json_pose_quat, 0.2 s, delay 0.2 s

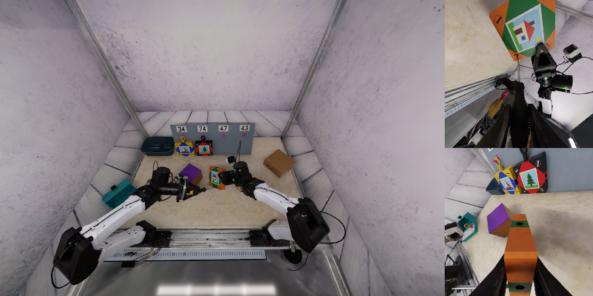R 294 -64 159, 54 65 -54, 42 -76 -49, 30. L 180 67 199, 10 -92 -38, 49 -29 83, 25. Camera -142 -67 893, 66 0 -75, 0 -100 0
{"right": {"position": [0.294, -0.064, 0.159], "rotation": [0.326, -0.870, -0.111, -0.353], "gripper": 0.030}, "left": {"position": [0.180, 0.067, 0.199], "rotation": [0.549, 0.796, 0.236, -0.099], "gripper": 0.025}}

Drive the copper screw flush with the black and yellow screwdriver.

{"right": {"position": [0.296, -0.063, 0.163], "rotation": [0.334, -0.865, -0.110, -0.358], "gripper": 0.000}, "left": {"position": [0.182, 0.066, 0.198], "rotation": [0.521, 0.831, 0.184, -0.069], "gripper": 0.000}}
